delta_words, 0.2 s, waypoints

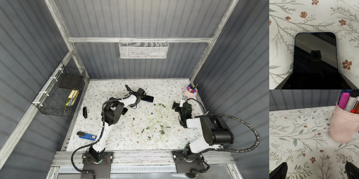R 387 807 505, 19 38 90, 98 -3 -20, 94. L -40 876 584, -28 80 54, 88 0 47, 71. Camera 894, 0 77 63, 100 1 0

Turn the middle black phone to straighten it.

L right 1 up 31 near 2 cw 5 close 15
